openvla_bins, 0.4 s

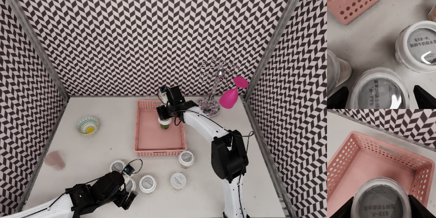R 11 5 958, -31 1 95, 89 -35 30, 73. L -154 328 795, 38 16 91, 77 49 -40, 92. Camera 884, 1 -65 -76

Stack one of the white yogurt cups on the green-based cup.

128 128 128 129 128 128 255 128 128 128 128 128 128 239
